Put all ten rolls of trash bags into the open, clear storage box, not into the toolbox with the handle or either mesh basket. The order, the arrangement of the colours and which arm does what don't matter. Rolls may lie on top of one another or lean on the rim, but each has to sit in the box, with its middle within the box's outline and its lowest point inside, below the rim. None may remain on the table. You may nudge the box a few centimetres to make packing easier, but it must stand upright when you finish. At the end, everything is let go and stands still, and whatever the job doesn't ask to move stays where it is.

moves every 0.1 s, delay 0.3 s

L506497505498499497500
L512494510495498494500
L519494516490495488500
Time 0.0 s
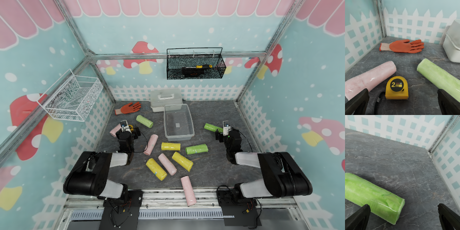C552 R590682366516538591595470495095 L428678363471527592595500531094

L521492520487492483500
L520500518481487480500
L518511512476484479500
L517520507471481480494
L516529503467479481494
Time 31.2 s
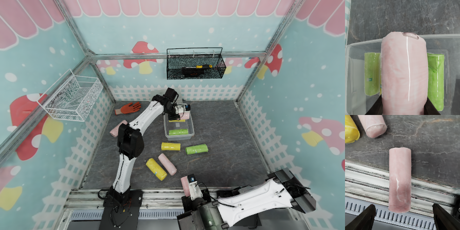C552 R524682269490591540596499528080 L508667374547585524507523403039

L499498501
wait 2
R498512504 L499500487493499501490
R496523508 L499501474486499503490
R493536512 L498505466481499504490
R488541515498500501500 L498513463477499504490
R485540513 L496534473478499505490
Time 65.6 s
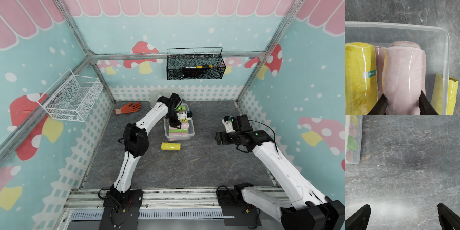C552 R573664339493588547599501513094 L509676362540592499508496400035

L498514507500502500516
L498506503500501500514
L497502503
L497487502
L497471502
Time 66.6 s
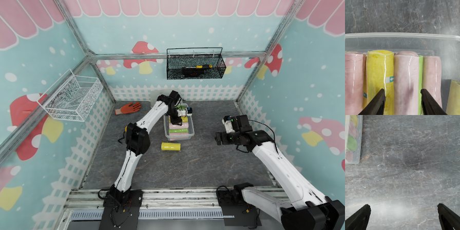C552 R572664338492588547599500515094 L510674368543590506509502400050

R435511494508459487490 L424457471507454499513
R439512496510456486486 L421476477507449499519
R438512496511454487491 L420489481506446499513
R437513497513453487487 L419498481506445499518
R433513496514451488492 L418498480507444498512
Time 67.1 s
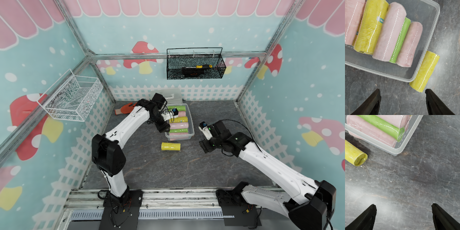C552 R544668333481588544581489558076 L487660349535592516545498411065

R429516497514453490495 L416497480508445498515
R426516499514454492500 L415497479509447497509
R435512504513464496500 L417498478508453498505
R444507508511472500500 L419500476507458498500
R464498508508482503500 L435500480506469499500
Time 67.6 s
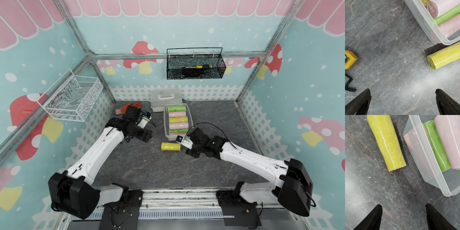C552 R520678329472588538531471590061 L457661338517591538591501459091

R476492506506489504500 L449501483505479500500
R484489503504493504500 L473500491503490501500
R487490501502496504500 L487499496502496501500
R489491500501496503500 L498499499
R489492499501497503500
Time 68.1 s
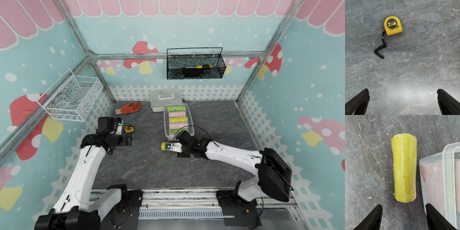C552 R507684331466586537505462592061 L430662331498588547600500506093

R491493499501497502500
R494496498
R498499499
hold
hold
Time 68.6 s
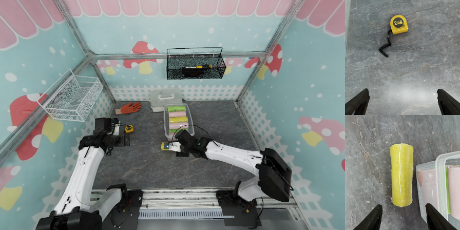C552 R504681331463585538503460592061 L428662331496588547600500508093

hold
hold
hold
R495511505
R490521510
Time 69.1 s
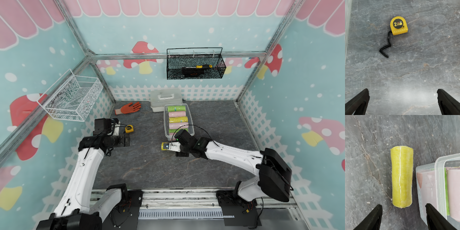C552 R503681331462585538502460592061 L428661330496587549600501507093

R483532515
R480534518500500501500
R479527519501500503500
R480520519502500504500
R483513516503500504500
R486509514502500504500
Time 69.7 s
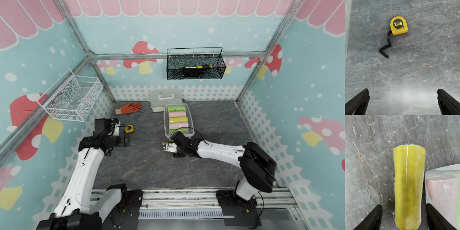C552 R500692333465587535501463593061 L428662330496587549600501507093

R492507510502500503500
R496507507
R499508506
R501511504
R503513503
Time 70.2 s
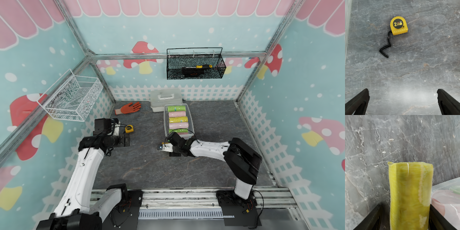C552 R494700337463586535500462593061 L428662330496587549600501507093

R505514501
R507515500499501499460
R509515498498501498460
R510513498498501498460
R511513498498501497465
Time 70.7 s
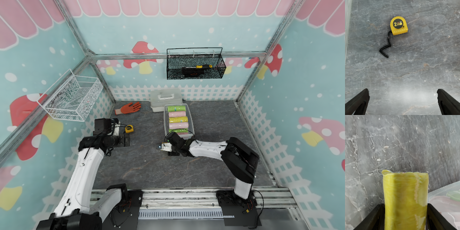C552 R491700339460584537501460592061 L428662330496587549600501507093

R511505498498501497465
R511497497498501497465
R517484491498501497490
R523471485498501497490
R533449479497501498490
R537431477497500499490
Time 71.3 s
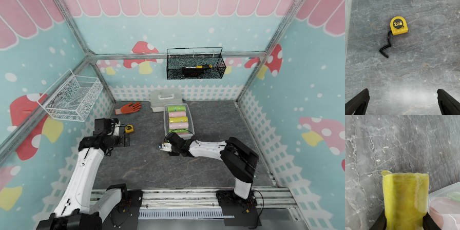C552 R491700339459583538501459591036 L428662330496587549600501507093

R540423489491497500490
R543425500486495500490
R537440527480493501490
R531455539476489502490
R520478543474487503490
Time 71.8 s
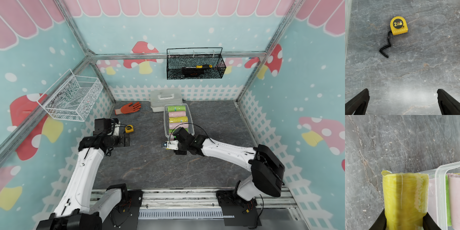C552 R501679335459585533501464593036 L428662330496587549600501507093

R512498539472486504490
R506507523475487504490
R502502515480489505490
R501496504485491505490
R501492501489493505490
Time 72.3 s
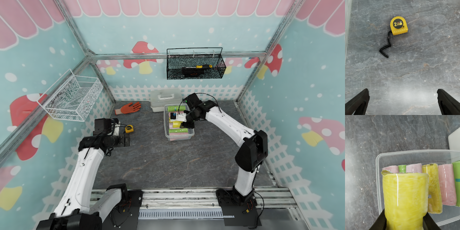C552 R509664362453587513498484599036 L428662330496587549600501507093

R503494497490495503490
R504497496491497502490
R504499493492498501490
R504499490493499501490
R503498490495499501490
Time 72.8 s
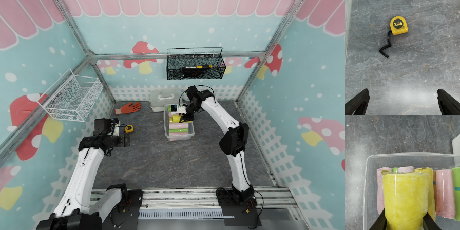C552 R508664370449586500491495599036 L428662330496587549600501507093

R503497492496500501490
R503497493496500501490
R503497493496500501490
R502497494497500501490
R502497496
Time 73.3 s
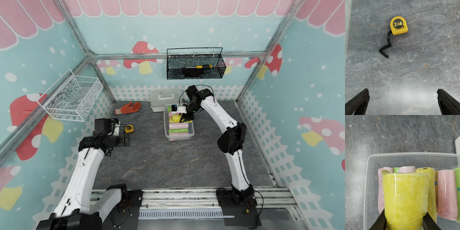C552 R509665370449586497490497599036 L428662330496587549600501507093

R501497498
R501498498
R501498499
R501498499
R500496500
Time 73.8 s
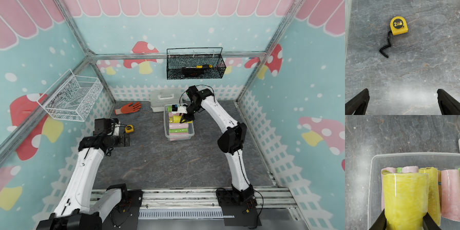C552 R509664368448585494490501599036 L428662330496587549600501507093

R500496500
R500496500
R500496500
R500496500
R500496500
R500497500
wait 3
